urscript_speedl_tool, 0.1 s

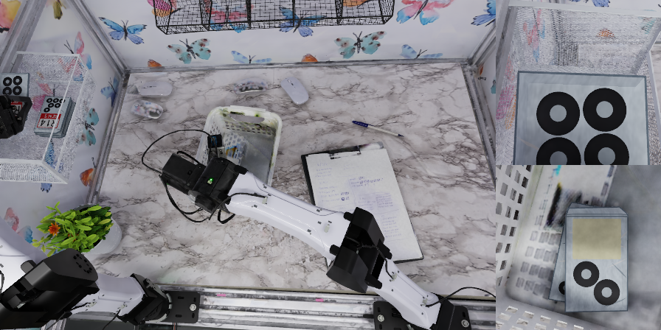R -132 708 274, -6 90 43, 100 3 9, 79. L -494 447 354, -1 58 82, 100 4 -1, 57. Camera 854, -10 90 42, 99 11 0

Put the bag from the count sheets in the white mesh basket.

speedl(in_tool([0.026, 0.016, 0.216, -0.01, 0.02, 0.03]), a=5) # right
rq_move(37) # right
speedl(in_tool([-0.052, 0.014, 0.152, 0.08, -0.69, 0.13]), a=5) # left
rq_move(131) # left
